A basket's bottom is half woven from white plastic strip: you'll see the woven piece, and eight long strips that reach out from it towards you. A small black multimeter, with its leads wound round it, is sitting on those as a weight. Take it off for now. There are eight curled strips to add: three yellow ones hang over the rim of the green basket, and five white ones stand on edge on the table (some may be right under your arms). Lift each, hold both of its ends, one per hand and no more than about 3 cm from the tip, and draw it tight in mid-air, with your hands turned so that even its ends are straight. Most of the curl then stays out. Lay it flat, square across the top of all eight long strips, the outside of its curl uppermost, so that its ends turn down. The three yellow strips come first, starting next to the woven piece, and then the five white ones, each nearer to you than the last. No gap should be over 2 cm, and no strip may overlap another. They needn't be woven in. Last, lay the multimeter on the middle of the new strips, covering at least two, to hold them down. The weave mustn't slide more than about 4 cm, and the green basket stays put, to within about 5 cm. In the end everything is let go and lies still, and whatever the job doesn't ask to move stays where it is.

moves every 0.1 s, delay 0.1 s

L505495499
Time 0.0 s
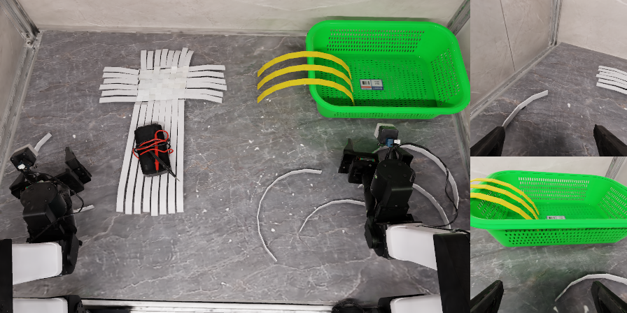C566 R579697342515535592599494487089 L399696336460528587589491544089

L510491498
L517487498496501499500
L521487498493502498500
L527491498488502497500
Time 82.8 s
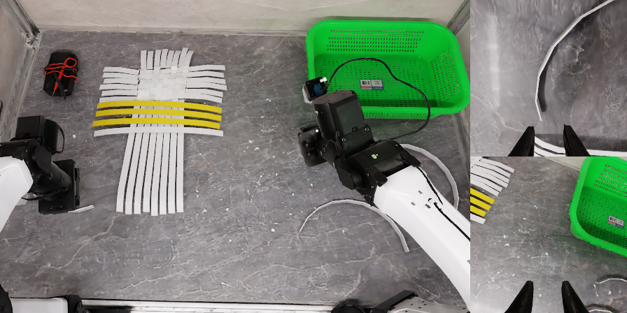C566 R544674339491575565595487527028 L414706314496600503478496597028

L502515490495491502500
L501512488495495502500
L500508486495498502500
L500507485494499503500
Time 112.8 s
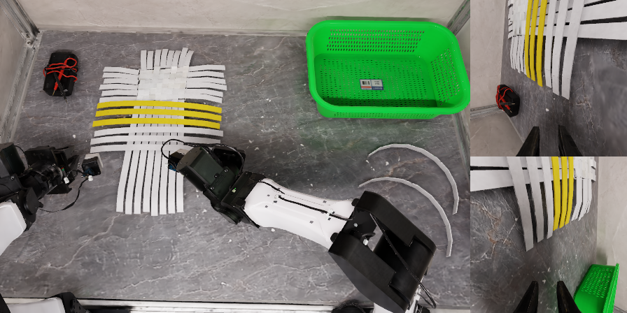C566 R497697339496565576521426564017 L413701342523561575518573435017

hold
R516501492498504500511 L505495487497496495511
R533501483495508499511 L508489473493490491511
R559499473490519499506 L516474455490482484506
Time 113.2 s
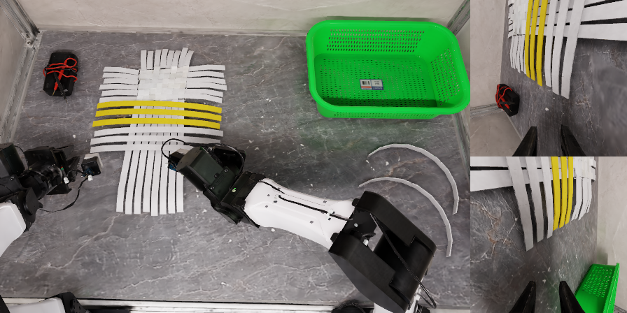C566 R499697337498566575523427565028 L413698340522561576522573435028

R577496468486528500500 L522470441486475477500
R586498464484532502500 L528471431482471472500
R591504458482533502500 L528476426478468468500
R591510451481530503500 L526486427474465466500
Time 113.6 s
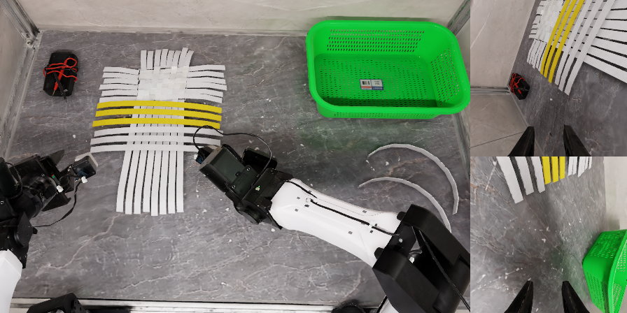C566 R521693330514574566544436563028 L421679324517558580549565442028

R587512449481528504500 L523488431473463466500
R585511449482527505500 L516503447474464468500
R582510450483526506500 L508514461475464471500
R580511450484524507500 L499524478478470478500
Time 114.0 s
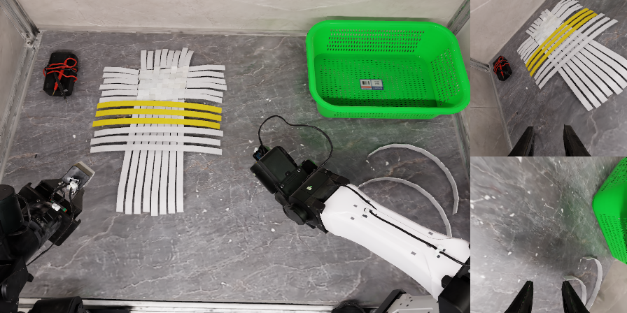C566 R544692320525582552563446556028 L429670310515564575577540450028

R578512449484523508500 L496521489484476484500
R575513449484522509500 L495512497491484491500
R571514450485521510500 L496506500495490495500
R566515452485519511500 L498504501497495498500
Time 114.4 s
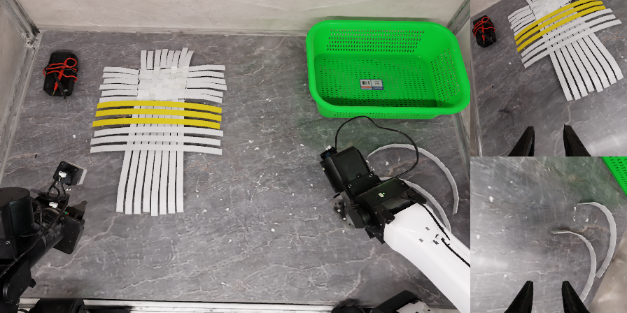C566 R575692307530589534585458533028 L428676306510573567592519465028

R561516453486517512500 L499502502498497499500
R553515458487515514500 L499502502
R547516462488514515500 L500501502
R545515467491515517500 L500500502
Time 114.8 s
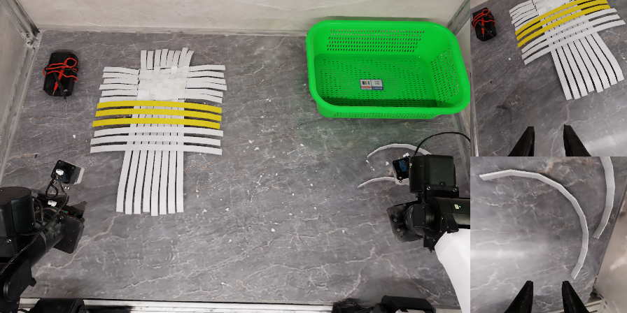C566 R599693295529594519595469507028 L428676306509574566593518467028

R546513472494516518500
R541514477497520520500
R535515483500523521500
R519520491502522520500
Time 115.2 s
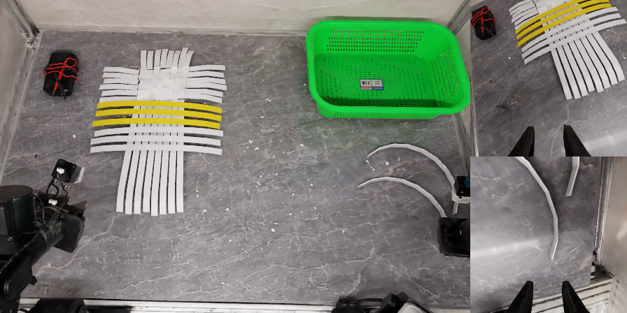C566 R617697284518598505596483477028 L428676306509575566593518467028

R507524498504520519500
R497524505504512513500
R495524509504506509500
R494517509503502506500
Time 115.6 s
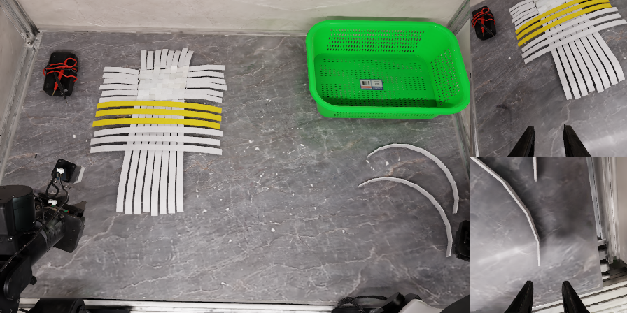C566 R621703283508600504592494462028 L428676306509575566593518467028

R492514505502501505500
R490511501501500505500
R489510500501499506500
R488510499500499506500
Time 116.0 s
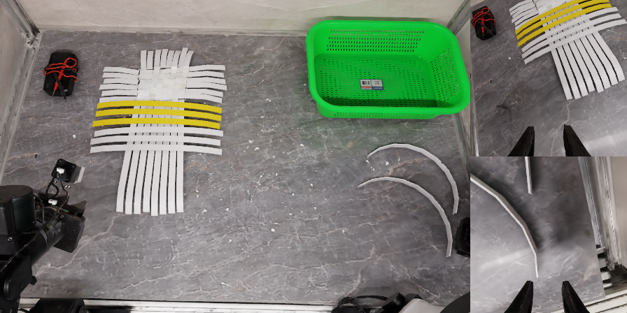C566 R622704285508599506592494460028 L428676306509575566593518467028

R488510499500499506500
R489509498500499505500
R493505499500499504500
R496502500
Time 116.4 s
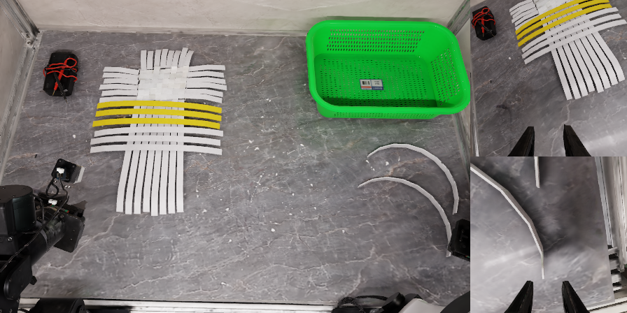C566 R620706284504600506592498460028 L428676306509575566593518467028

hold
hold
hold
hold
